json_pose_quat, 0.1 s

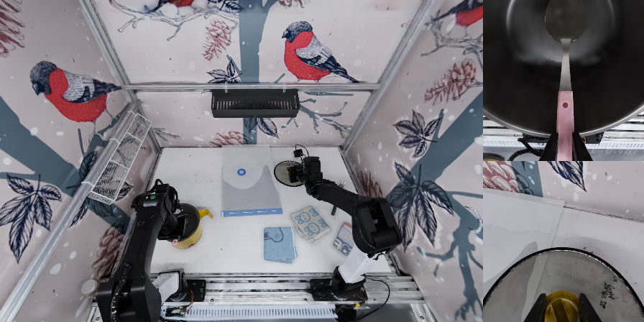R 489 -186 132, 81 22 -54, 26 -97 -1, 27. L 158 313 138, -7 -3 -100, 6 -100 2, 15. Camera -98 64 897, 64 0 -77, -1 -100 0
{"right": {"position": [0.489, -0.186, 0.132], "rotation": [0.065, -0.869, -0.113, -0.477], "gripper": 0.027}, "left": {"position": [0.158, 0.313, 0.138], "rotation": [0.013, 0.999, 0.031, -0.034], "gripper": 0.015}}

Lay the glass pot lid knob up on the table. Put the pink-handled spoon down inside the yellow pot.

{"right": {"position": [0.529, -0.257, 0.137], "rotation": [0.028, -0.848, -0.045, -0.527], "gripper": 0.000}, "left": {"position": [0.169, 0.317, 0.126], "rotation": [0.001, 0.999, 0.037, -0.028], "gripper": 0.000}}
